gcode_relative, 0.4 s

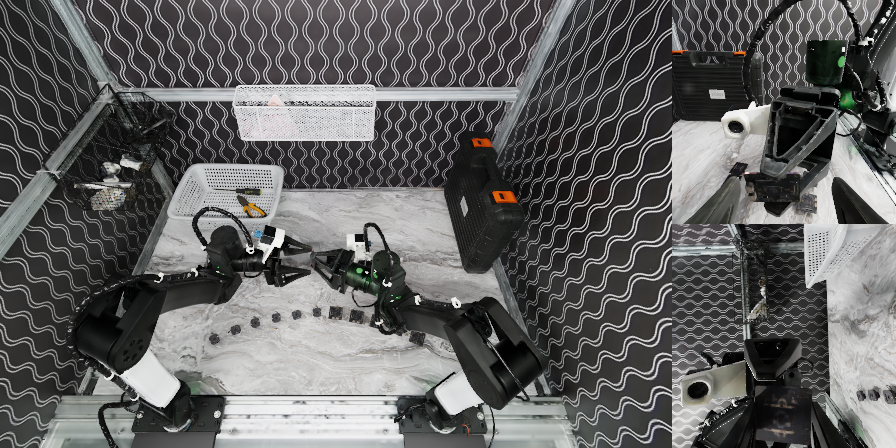R 296 -11 215, 40 91 -3, -5 -1 -100, 37. L 290 14 226, -1 -100 0, -100 1 3, 64. Camera -125 -62 879, 63 0 -78, 0 -100 0

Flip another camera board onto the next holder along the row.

T1 G91 G1 X0.7 Y0.0 Z-0.1 A0.0 B0.0 C0.0 S31.9
T2 G91 G1 X-0.3 Y-0.4 Z0.0 A0.0 B0.0 C0.0 S65.7
